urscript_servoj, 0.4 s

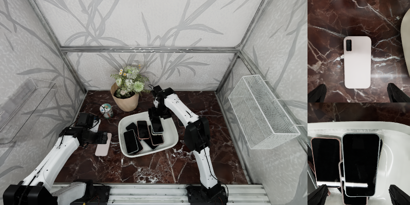R joints 30 131 125 -77 -9 18, 398 -51 110, 2 19 -98, 20 -96 -18, 87. L joints -3 70 50 -52 -1 -2, 259 295 114, 33 1 -94, -1 -100 -1, 87. Camera -60 -28 847, 62 0 -78, 0 -100 0
servoj([0.5156, 2.2909, 2.1730, -1.3398, -0.1555, 0.3148]) # right
rq_move(3) # right
servoj([-0.0439, 1.2169, 0.8813, -0.9001, -0.0193, -0.0325]) # left
rq_move(2) # left

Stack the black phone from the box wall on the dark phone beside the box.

servoj([0.5130, 2.3166, 2.0560, -1.1965, -0.1624, 0.3219]) # right
rq_move(0) # right
rq_move(0) # left
